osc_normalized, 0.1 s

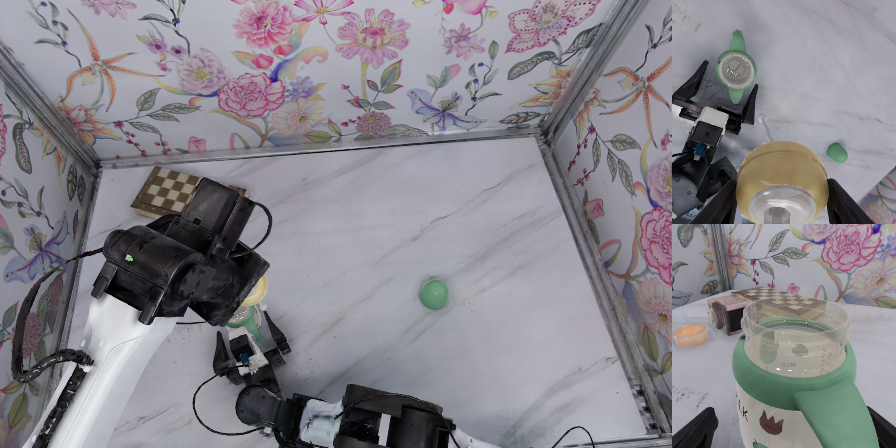R 297 183 51, 94 32 -9, 33 -94 3, 91. L 292 134 294, 28 -12 -95, 70 -65 29, 56. Camera 50 2 902, 47 -2 -88, -8 -100 -2

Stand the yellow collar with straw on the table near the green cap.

[-0.068, -0.020, 0.042, -0.006, 0.001, 0.000, -1.00, 0.000, 0.002, 0.001, 0.000, 0.000, 0.000, 0.02]
